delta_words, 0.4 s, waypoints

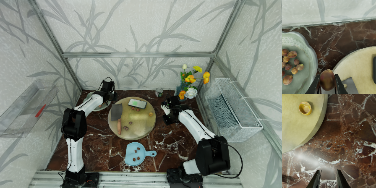R 165 754 422, -13 95 29, 93 1 38, 31. L -243 761 656, 5 76 65, 99 3 -11, 24. Camera 888, -2 75 67, 100 2 0

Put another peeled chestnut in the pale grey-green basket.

R right 0 tipaway 0 close 1 L left 99 down 16 away 69 tipaway 6 cw 2 tipright 2 close 4
